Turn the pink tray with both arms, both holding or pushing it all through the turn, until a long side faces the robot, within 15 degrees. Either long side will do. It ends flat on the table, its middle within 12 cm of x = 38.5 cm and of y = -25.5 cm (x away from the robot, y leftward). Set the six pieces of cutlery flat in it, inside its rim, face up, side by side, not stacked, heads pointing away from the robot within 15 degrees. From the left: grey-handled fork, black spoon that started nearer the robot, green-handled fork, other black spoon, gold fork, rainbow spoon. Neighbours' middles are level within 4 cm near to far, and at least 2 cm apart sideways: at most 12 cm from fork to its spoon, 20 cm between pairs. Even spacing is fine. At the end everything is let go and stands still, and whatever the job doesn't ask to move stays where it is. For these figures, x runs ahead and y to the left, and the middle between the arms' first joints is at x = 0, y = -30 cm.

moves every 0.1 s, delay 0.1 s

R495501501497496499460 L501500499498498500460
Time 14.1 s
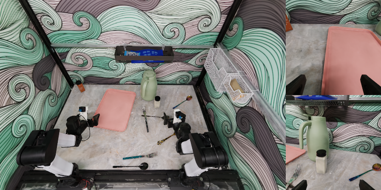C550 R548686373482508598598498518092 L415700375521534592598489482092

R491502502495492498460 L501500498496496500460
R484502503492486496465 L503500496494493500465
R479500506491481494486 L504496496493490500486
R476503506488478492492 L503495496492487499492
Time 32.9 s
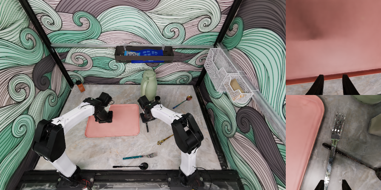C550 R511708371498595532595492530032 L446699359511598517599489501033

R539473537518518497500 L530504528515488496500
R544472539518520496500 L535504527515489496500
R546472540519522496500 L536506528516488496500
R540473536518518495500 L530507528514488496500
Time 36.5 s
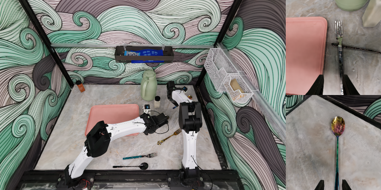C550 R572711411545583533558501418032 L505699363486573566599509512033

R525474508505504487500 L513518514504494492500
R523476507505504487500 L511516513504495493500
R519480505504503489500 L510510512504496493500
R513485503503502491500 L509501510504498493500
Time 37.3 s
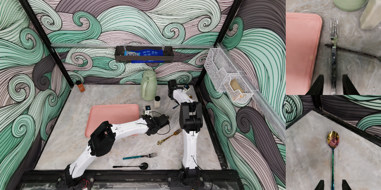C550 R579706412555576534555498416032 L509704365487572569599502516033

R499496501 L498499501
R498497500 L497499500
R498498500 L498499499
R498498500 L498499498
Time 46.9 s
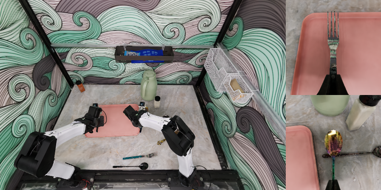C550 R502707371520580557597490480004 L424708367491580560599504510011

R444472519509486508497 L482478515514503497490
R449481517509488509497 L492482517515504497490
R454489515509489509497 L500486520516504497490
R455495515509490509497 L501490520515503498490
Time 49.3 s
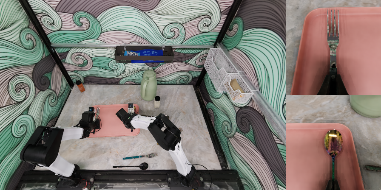C550 R483718378505576564600496497004 L416718370495573568600500507011

R485496498502497504497 L501494502
R485496498502497504497 L500495503
R485496498502497504497 L500495504
R485496498502497504497 L501495504
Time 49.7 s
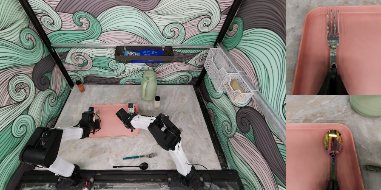C550 R483718378505576564600496497004 L416718369495574567600500507011

R485496498502497504497 L501495504
R485496498502497504497 L501495504
R485496498502497504497 L500495504
R485496498502497504497 L501495504
R485496498502497504497 L500496504
R485496498502497504497 L501497504
R486496498502497504497 L500497504
R485496498502497504497 L501497503
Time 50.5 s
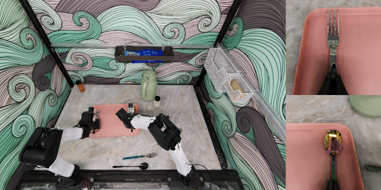C550 R483718378505576564600496497004 L417717369495573568600500507011

R485496498502497504497 L500498502
R486496498502497504497
R486496498502497504497
R486496498502497504497
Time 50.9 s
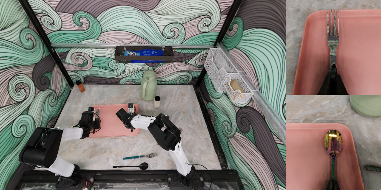C550 R483718378505576565600496497004 L417717370495573569600500507011

R485496497502497504497
R486486497502497504497
R486475498502497504497
R485463497502496504497
R483452498502496504497
R477453498503493505497
R470455499504490506497
R470465502507490508497
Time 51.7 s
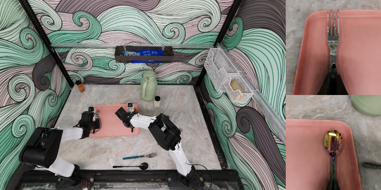C550 R483717376507579560600492500004 L417717370495573569600500507011

R471473503508492509497
R473478504508494509497
R475482504508495509497
R477485503507496508497
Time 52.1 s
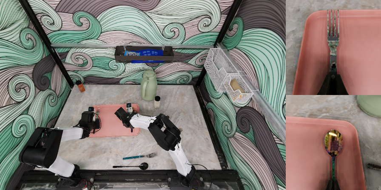C550 R481717376503579561600492504004 L417717370495573569600500507011

R478487503507496508497
R479490502506496507497
R480492501506496506497
R481492501505496506497
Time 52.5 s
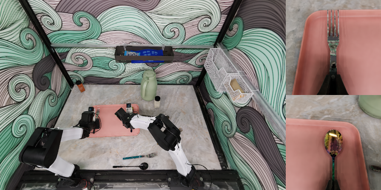C550 R480718377501578563600495505004 L417717370495573569600500507011

R482494500504496505497
R483497499503496505497
R483496498503497504497
R484496498503497504497
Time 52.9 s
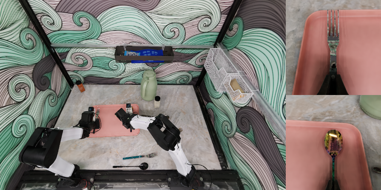C550 R479718378500577564600496505004 L417717370495573569600500507011

R485496497502497504497
R485496497502497504497
R485496497502497504497
R485496497502497504497
R485496497502497504497
R485496497502497504497
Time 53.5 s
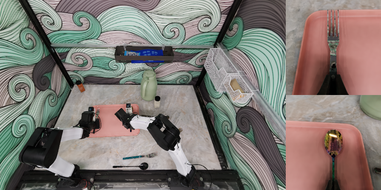C550 R479718378500576565600496505004 L417717370495573569600500507011

R487496497501497503497
R489496497501497503497
R492496498
R494496499
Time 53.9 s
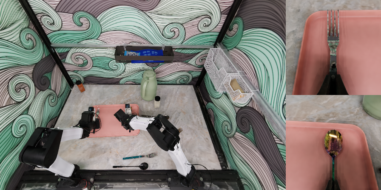C550 R477718377498576565600497506004 L417717370495572569600500507011

R495497499
R497496500
R498496500
R499496500
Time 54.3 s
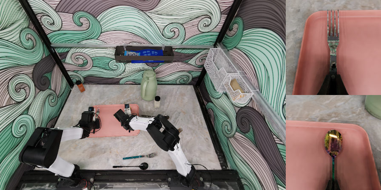C550 R476718377496576565600498508004 L417717370495572569600500507011

R499497500
R499486500
R499476500
R500465500
R500454501
R505456504502503501497
R509458509504505502497
R508471512506505503497
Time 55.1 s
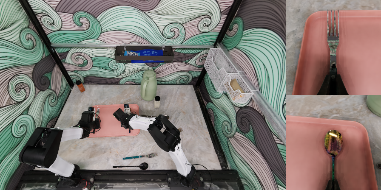C550 R476716374497579561599496510004 L417717370495572569600500507011

R506481513507505504497
R505486513507505504497
R504489514507505504497
R502488515507505504497
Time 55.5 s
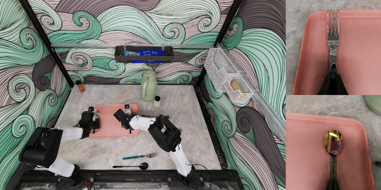C550 R478717373498580560599495510004 L417717370495572569600500507011

R501489515507505504497
R502492514507505504497
R504494514506505503497
R504496514506505503497
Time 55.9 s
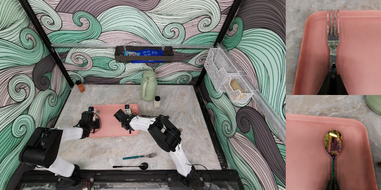C550 R477718374496579562600497510004 L417717370495572569600500507011

R505498513505505502497
R505498512504505501497
R506497511504505500497
R507497510503504500497
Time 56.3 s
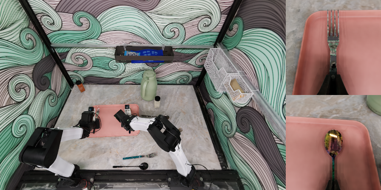C550 R476718375495577563600499509004 L417717370495572569600500507011

R508497509503504500497
R508497509502504500497
R507497509502504500497
R507497508502504499497
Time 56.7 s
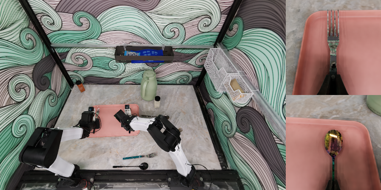C550 R476718375495577564600500509004 L417717370495572569600500507011

R506497507502504499497
R506497507502503499497
R505497506502502499497
R503497504
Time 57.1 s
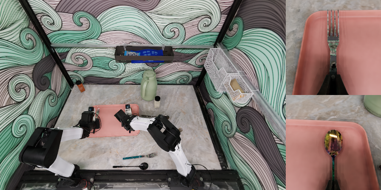C550 R477718376496576565600499507004 L417717370495572569600500507011

R500497502
R498497500
R498497500
R498497499
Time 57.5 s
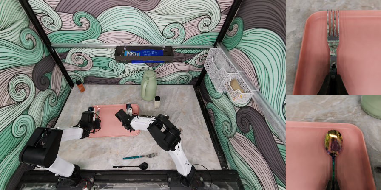C550 R478718377498576565600498505004 L417717370495572569600500507011

R498497499
R498497500
R498497500
R498498499
R498497500
R498498500
R499498501
R499498501
R499498501
R499498501
R498486500500500501530 L500489500500500500523
R499474500500500501530 L500478500500500500523
R499462501500501501521 L500467500500500500519
R502453500500502501500 L501465497
R508451500499507502500 L505471488496503500500
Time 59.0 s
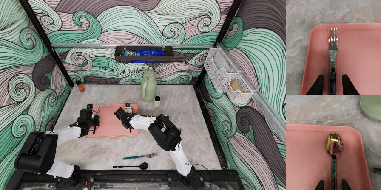C550 R478714378499576565600497505032 L417707372495569572600499507033

R515454499497512502500 L509477481493506501500
R523467498495518501500 L520487471491513501500
R530478497493522500500 L531493466491519501500
R529488496494519500500 L528503469491517501500
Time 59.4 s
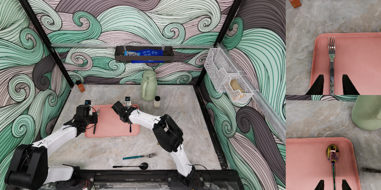C550 R478701379503577564600500496032 L419696369498569573600500503033

R530498496493520500500 L531510468491519501500
R531505495492522499500 L532516466491520502500
R526506497493519500500 L529517468492518502500
R527509498493521500500 L530519465492520502500
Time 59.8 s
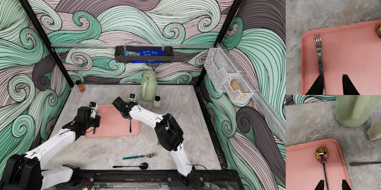C550 R485697380512580559598501479032 L428693362510571570599500486033

R530512496492522500500 L531519463492521502500
R525511496493519500500 L527519467492518502500
R526511496492521500500 L529518465492520502500
R527511495492522501500 L530518464492520502500
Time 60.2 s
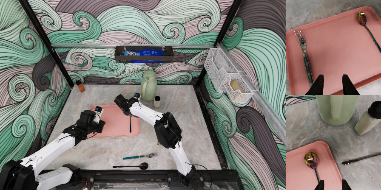C550 R491698380521583552592500461032 L437694355521573565595501469033

R523510496493519501500 L526519467493518502500
R526512494492520502500 L527518465493519502500
R526512493491521503500 L528518463493520503500
R521512493492519503500 L525517467493518503500
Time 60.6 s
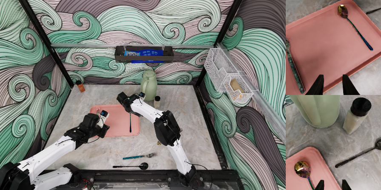C550 R497698382528585545584501445032 L446696347530575559589501454033

R522512493491520503500 L526517465493519503500
R524513491491521504500 L527518464493520504500
R520512491492518503500 L523518467494518503500
R523512491491520504500 L525517465494519504500
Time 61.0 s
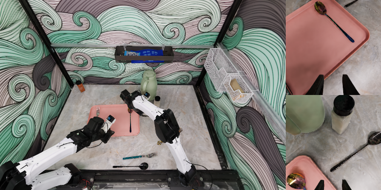C550 R503699383532588536573502431032 L455697339539576551579501438033

R522511492491522504500 L525518464494520504500
R519511491492519504500 L523517467494518504500
R522512490492520504500 L523517467493518505500
R523512488491521504500 L525517466494519505500
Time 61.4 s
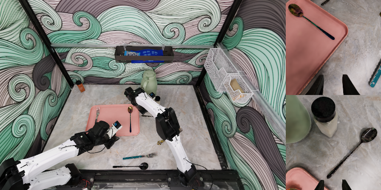C550 R508700384533590528559503419032 L463698331546578543567501426033

R519511489492518504500 L523515469494517504500
R521511491492520504500 L526510470495519503500
R522511490492521505500 L529508470496519503500
R518511490492519504500 L526507473497518503500
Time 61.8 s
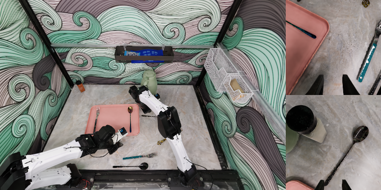C550 R514701384533592519544503410032 L471701323549581532554501416033

R519511490493519505500 L526508471497518503500
R517511489493519505500 L524508473497517503500
R516510489493518505500 L525507473497517503500
R513510488493514503500 L517506480497513502500
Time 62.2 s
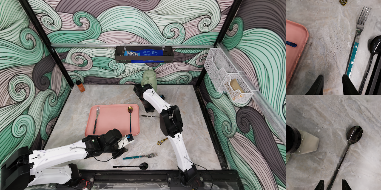C550 R519702385530594513528504404032 L479702316551583523539501408033

R511509488493512503500 L514506483497511502500
R510509487493511502500 L512506484497510502500
R510509488493511502500 L514506483497511502500
R510509488493510502500 L512507483497510502500
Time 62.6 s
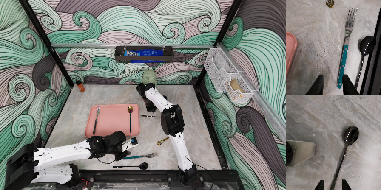C550 R522703385528596509518504402032 L484702312552583518530501405033

R510509488493509502500 L510507485497509502500
R508509488493508502500 L509507486497509502500
R508509487493508501500 L508506486498508502500
R508509487493507501500 L508506486498508502500
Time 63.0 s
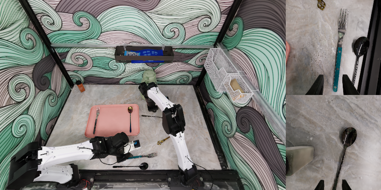C550 R524703385526596507511504401032 L486703310553584514525501403033

R508509487493507501500 L507506487498508502500
R507509487493505500500 L505506490497506502500
R506508487493504500500 L503506492497505502500
R504508486493503500500 L501506492497504502500
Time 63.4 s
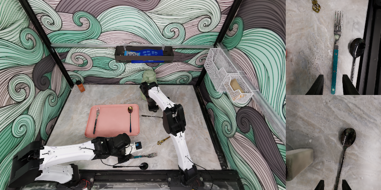C550 R525703386526596506508504400032 L488702308553584513521502402033

R504508486493503500500 L501507492497504502500
R504508486493503500500 L500507492497504502500
R504507488494503499500 L500507492497504502500
R504505491495502499500 L500506493497503501500
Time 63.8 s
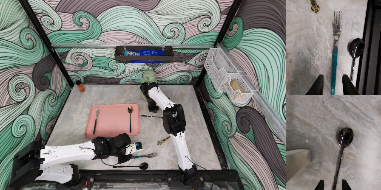C550 R525704384525597503506502400032 L489703308553584511520501402033

R502503495497501499500 L500504495
R501503497 L499503497
R501503499 L499502498
L498502499
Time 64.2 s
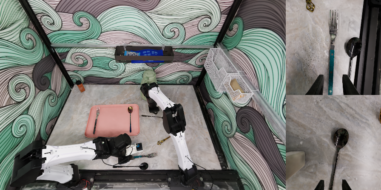C550 R526705382526597499505498400032 L489704306553584508517499402033

L498502499
L498502500
L498502500
L498502500
L498502500
L498502500
L498502500
L498502500
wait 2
